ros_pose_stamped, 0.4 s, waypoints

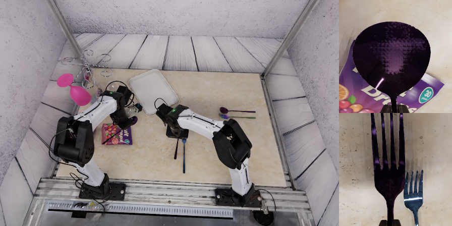R 275 -30 55, 12 -9 -99, -11 -99 7, 4. L 299 242 78, -1 1 -100, -69 -73 0, 4. Camera -114 -2 927, 51 2 -86, 5 -100 0
right_pose: {position: {x: 0.2747, y: -0.0304, z: 0.0555}, orientation: {x: 0.996, y: -0.054, z: 0.063, w: 0.041}}
right_gripper: {position: 0.0045}
left_pose: {position: {x: 0.2987, y: 0.2419, z: 0.0784}, orientation: {x: -0.929, y: 0.369, z: 0.007, w: 0.000}}
left_gripper: {position: 0.0043}

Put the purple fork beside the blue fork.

right_pose: {position: {x: 0.2262, y: 0.0116, z: 0.0690}, orientation: {x: 0.995, y: -0.017, z: 0.100, w: 0.009}}
right_gripper: {position: 0.0000}
left_pose: {position: {x: 0.2988, y: 0.2420, z: 0.0786}, orientation: {x: -0.929, y: 0.369, z: 0.007, w: 0.001}}
left_gripper: {position: 0.0000}
